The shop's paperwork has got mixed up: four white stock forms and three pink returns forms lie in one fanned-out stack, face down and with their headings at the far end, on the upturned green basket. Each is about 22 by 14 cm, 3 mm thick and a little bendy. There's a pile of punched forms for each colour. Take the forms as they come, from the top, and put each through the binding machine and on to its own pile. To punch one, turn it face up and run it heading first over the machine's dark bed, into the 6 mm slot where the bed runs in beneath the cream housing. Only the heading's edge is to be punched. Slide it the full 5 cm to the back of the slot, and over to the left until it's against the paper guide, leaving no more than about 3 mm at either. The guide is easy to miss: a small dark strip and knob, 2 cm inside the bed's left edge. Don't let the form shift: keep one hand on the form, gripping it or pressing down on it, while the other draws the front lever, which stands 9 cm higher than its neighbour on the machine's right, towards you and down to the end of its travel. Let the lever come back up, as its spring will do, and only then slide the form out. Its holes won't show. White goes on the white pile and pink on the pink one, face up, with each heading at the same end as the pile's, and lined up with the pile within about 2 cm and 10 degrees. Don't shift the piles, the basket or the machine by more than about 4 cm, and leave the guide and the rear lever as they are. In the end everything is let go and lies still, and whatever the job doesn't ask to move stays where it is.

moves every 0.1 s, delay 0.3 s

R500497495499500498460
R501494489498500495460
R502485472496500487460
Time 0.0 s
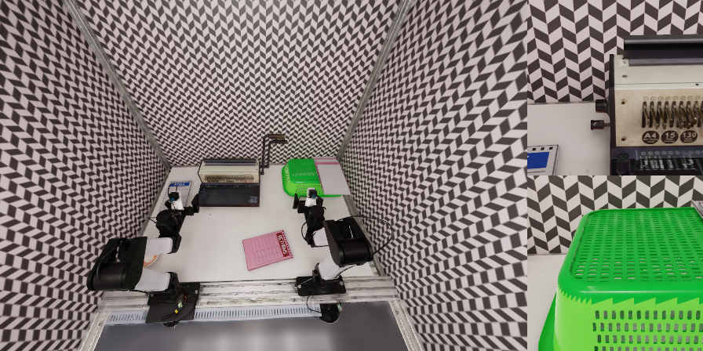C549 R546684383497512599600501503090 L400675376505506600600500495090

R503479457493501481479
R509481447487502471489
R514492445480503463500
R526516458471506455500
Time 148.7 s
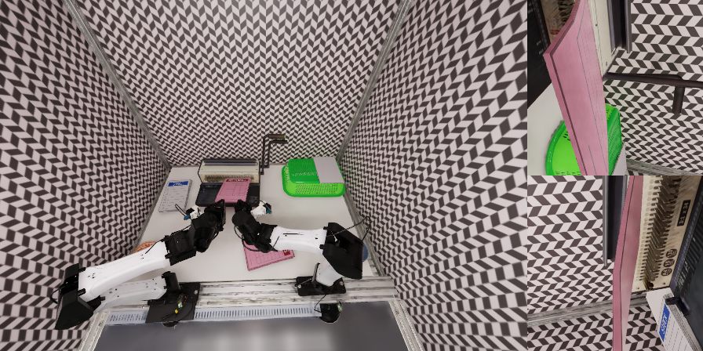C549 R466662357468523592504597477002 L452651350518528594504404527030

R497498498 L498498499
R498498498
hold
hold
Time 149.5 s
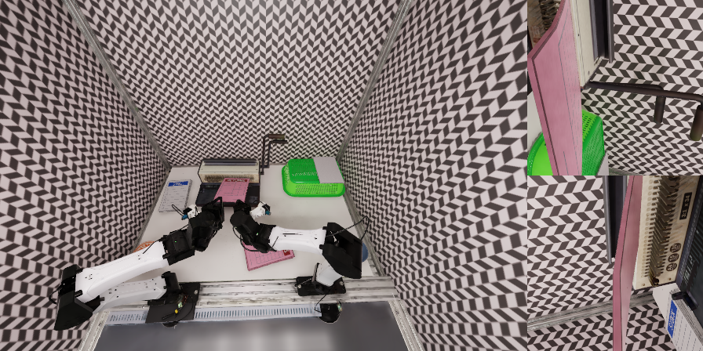C549 R465661357468524592501597475002 L450648350515525596501403525030

hold
L501505500500501500507
L501509500500501500507
L503519502
L504529504
L506532511
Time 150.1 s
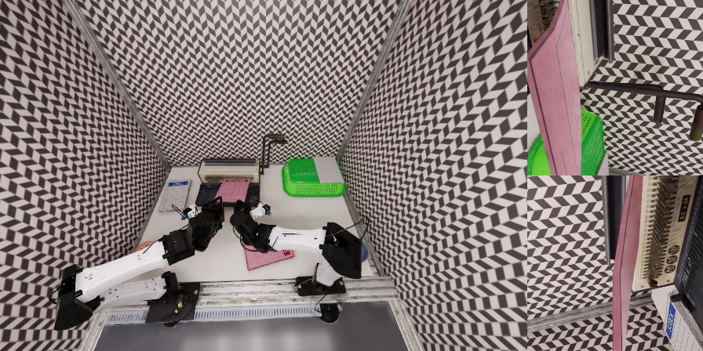C549 R465661357469524592501597475002 L450648350515524596500403525034

L509531518
L511522525
L511515529
L510508525
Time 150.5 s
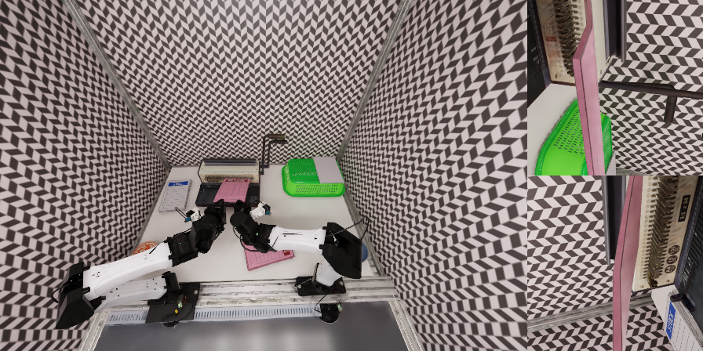C549 R465661357469524592501597475002 L452655351515525596501403525036

L509503521
L508497514502502498500
L506494510502502498500
L504496506
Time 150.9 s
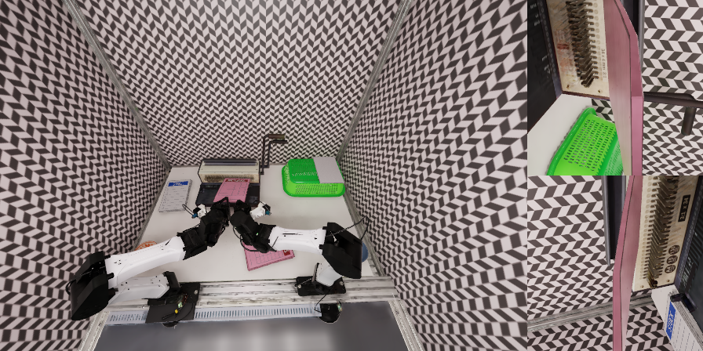C549 R465661357469524592501597475002 L454662359514527595502404527036

L502498505
L501499504501500501464
L501500504501500501464
L501500504500500501486
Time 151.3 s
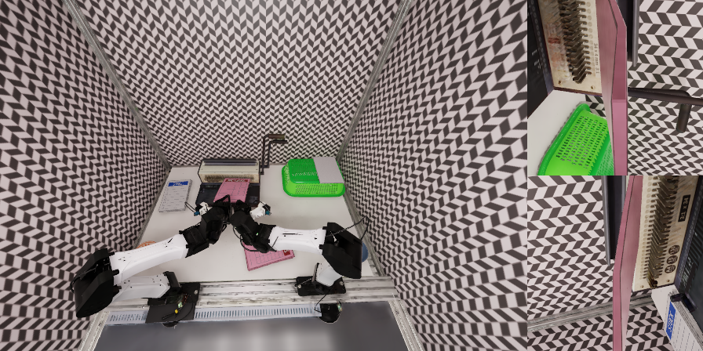C549 R465661357469524592501597475002 L455661361516525595500403526036

R499502499 L500500503
R499502499 L500500502
R498502499
R498502498
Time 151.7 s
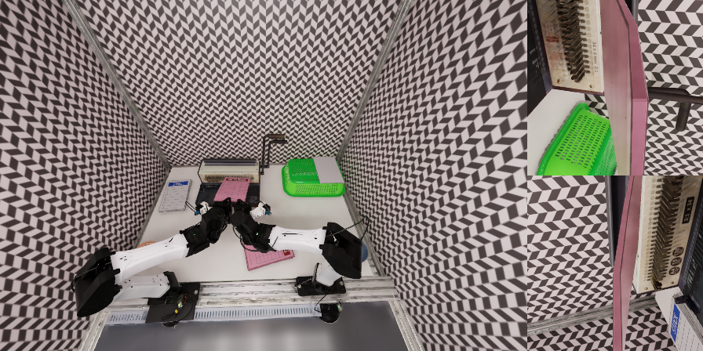C549 R466661357470523592499597476002 L456661361516525595501403525002

R498502498
R498502498499498498529
R498502498499498498529
R499501499500499499519
R502499502 L500501498
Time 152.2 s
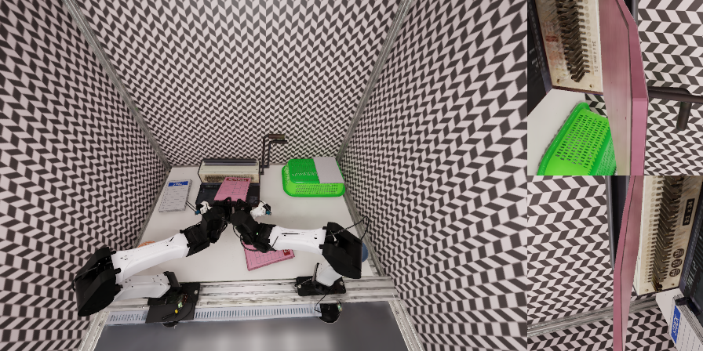C549 R465661357469523592500597476011 L456661362516525595501403525002

R503498503 L500501498
R503499503 L500501498
R505498502 L494504497497500500499
R507498501 L489507497494500500499
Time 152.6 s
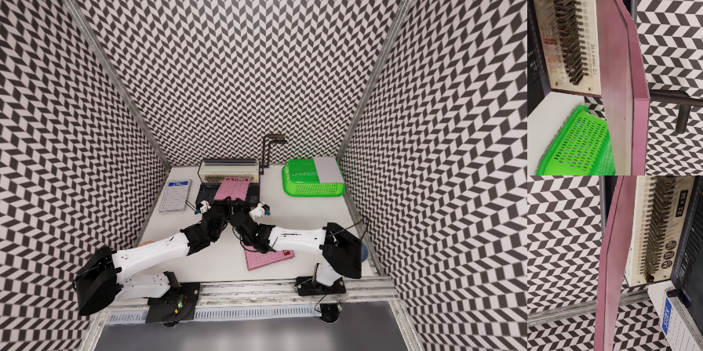C549 R464661356467524591503597475030 L456661362516525595501403525002

R518497499501501500500 L474516497490500499499
R529495496501501498500 L463525497487501498499
R549490500504498490500 L454540497487502499499
R562484507507495482500 L453556497487504500499
R574482521511490468526 L460562498490505500499
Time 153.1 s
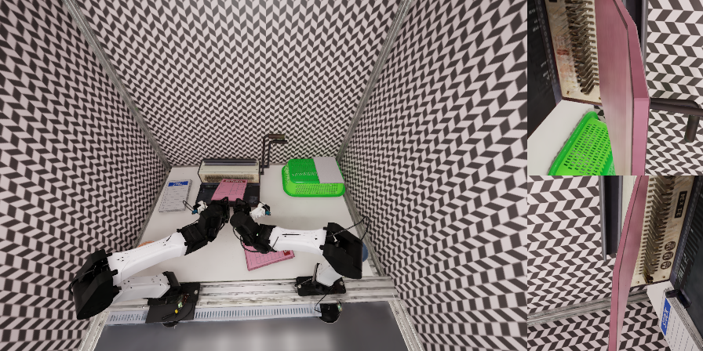C549 R467662355467525591504597475030 L448662363513530594500405531002

R575482528514486457526 L469556501495507499499
R570485532516481448513 L483542505501508497499
R563490531515477442500 L490533509505508497499
R544493532516474437500 L497525509507507497499
